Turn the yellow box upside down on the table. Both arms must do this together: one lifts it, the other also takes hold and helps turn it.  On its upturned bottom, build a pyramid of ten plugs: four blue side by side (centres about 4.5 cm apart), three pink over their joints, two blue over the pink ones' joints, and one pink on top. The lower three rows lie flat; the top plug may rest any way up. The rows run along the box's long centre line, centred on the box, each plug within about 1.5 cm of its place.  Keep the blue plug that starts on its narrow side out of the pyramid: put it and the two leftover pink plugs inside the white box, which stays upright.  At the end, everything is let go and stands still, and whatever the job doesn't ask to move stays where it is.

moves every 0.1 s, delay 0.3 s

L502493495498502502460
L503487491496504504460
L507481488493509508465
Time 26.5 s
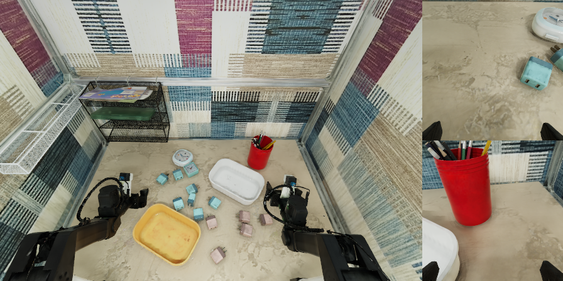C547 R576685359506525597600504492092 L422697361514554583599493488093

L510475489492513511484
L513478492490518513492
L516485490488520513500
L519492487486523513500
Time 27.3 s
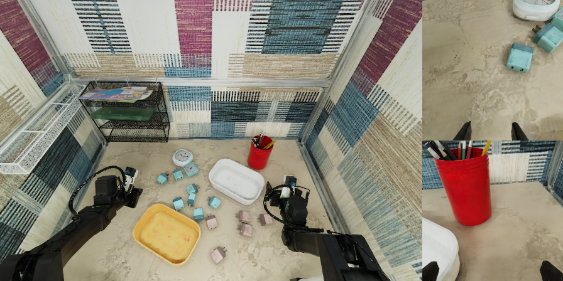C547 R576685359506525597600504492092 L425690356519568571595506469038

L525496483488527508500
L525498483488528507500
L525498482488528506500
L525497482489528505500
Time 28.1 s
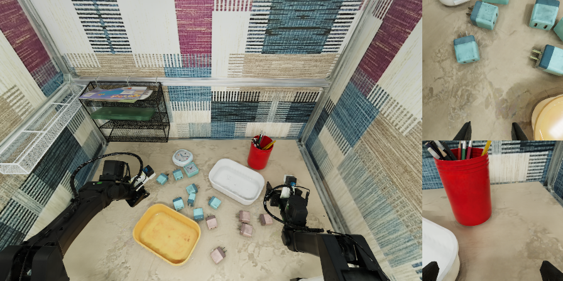C547 R576685359506525597600504492092 L436685351533584543567511427038

L526499480490529500500
L526499480490529499500
L526498481490529498500
L526498480490529497500
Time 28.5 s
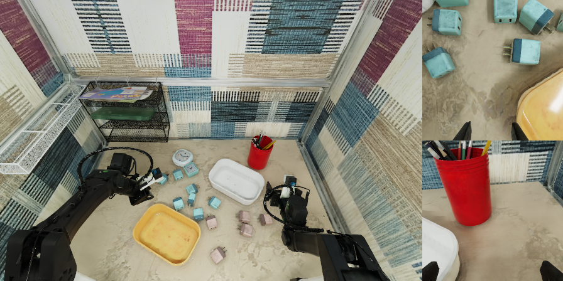C547 R576685359506525597600504492092 L442685348538589526546506411038

L526498479490529496500
L527498478490529495500
L527498477490528494500
L527499477489528493500
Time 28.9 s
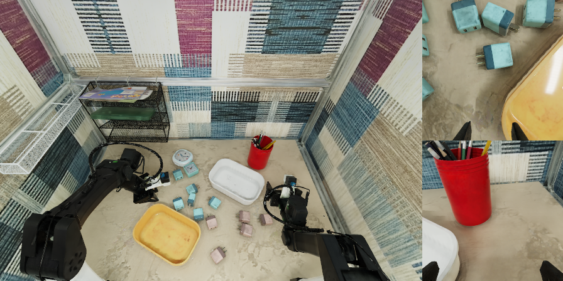C547 R576685359506525597600504492092 L449685345541591506517499401038

L526499478489528492500
L524501480488527491500
L521502480488525490500
L516500481489519491500
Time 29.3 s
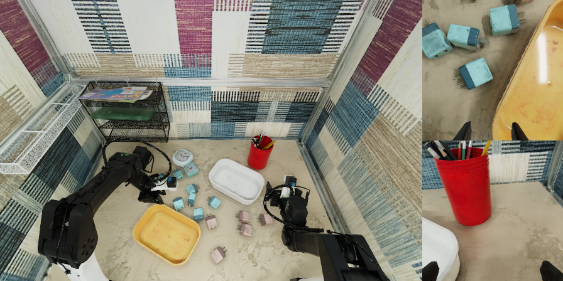C547 R576685359506525597600504492092 L455686343543590492494494400038

L512499483491515492500
L510498485492512492500
L510500488492510493500
L510502489491510493500
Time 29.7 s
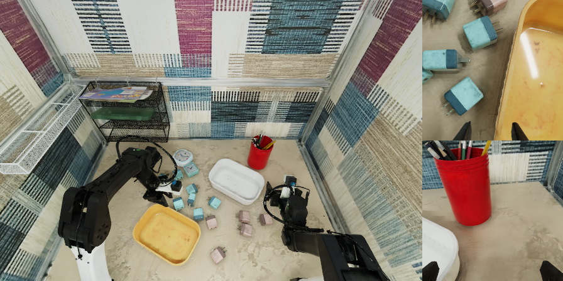C547 R576685359506525597600504492092 L459689342544586476471488405038

L510503489491509493500
L509501489492508494500
L508498488492506495500
L507494488493504496500
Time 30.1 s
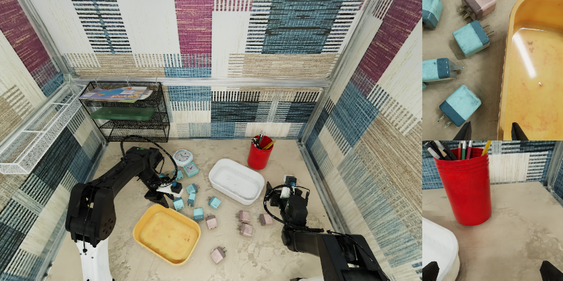C547 R576685359506525597600504492092 L461692342545584469461487409038

L507493488493502496500
L506493488493501496500
L506494489493501497500
L505495490494501497500
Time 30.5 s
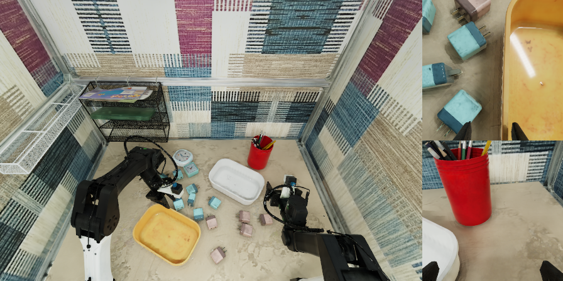C547 R576685359506525597600504492092 L461693341545583466457487411038

L503496493495500498500
L501498495497500499500
L500499497
hold
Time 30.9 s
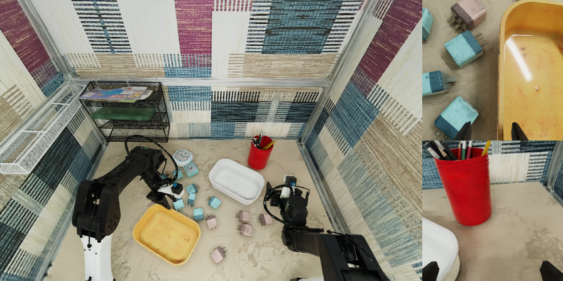C547 R576685359506525597600504492092 L463692340546580463455485412038

hold
hold
L502503496
L504505491500501501500
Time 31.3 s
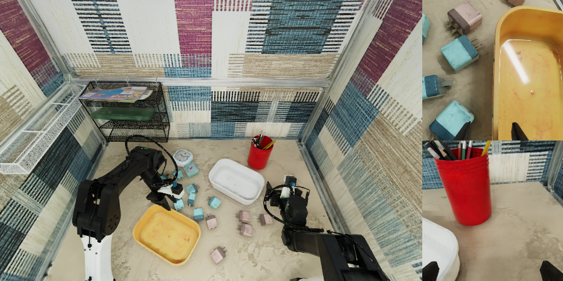C547 R576685359506525597600504492092 L463691338547579461455483412038

L508511489
L510513490
L508509496503499500500
L507507499505499499500
L507504501505498499500
L507504500505498499500
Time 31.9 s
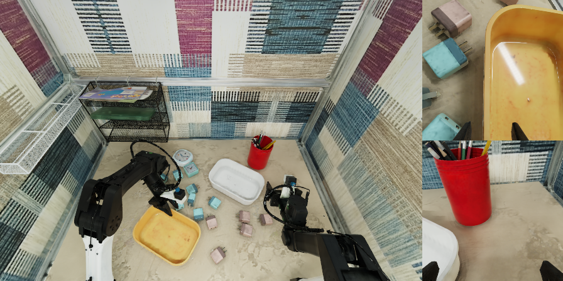C547 R576685359506525597600504492092 L465696334545578456453479414038

L507502501505498499500
L506501501505498499500
L506500501505498499500
L506499501505498499500
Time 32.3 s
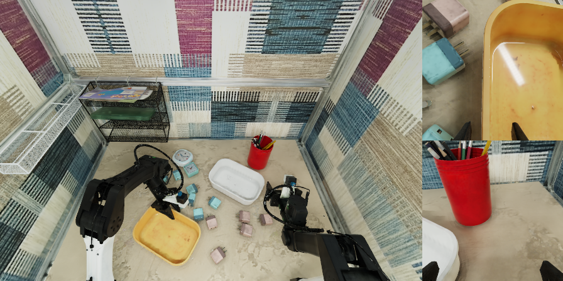C547 R576685359506525597600504492092 L467700332545578456453479414038

L505497501505499499500
L504495502505499499500
L502493503505498499500
L501493503504498499500
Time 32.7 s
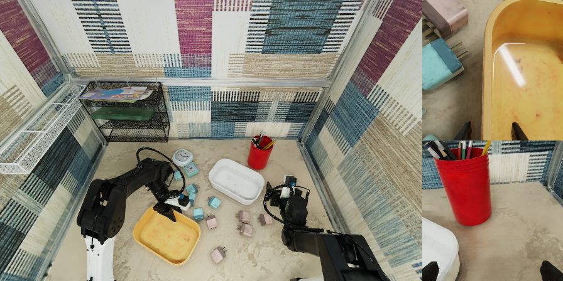C547 R576685359506525597600504492092 L468702331545578456453479414038

L501492503504498499500
L501492503504499499500
L501493502504499499500
L500495501
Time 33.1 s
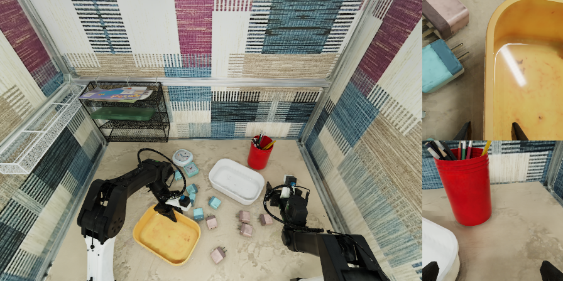C547 R576685359506525597600504492092 L469703331545578457453480414038

hold
hold
hold
hold
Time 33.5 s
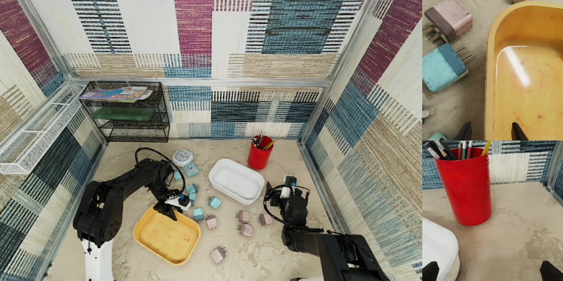C547 R576685359506525597600504492092 L469700332546579460454483413038

hold
R496493499501499503500 L500501500499500500462
R492486498502497507500 L500501499499500501462
R485481496504493513500 L500501499499500500484
R479479495506488518500 L500501499499500501495
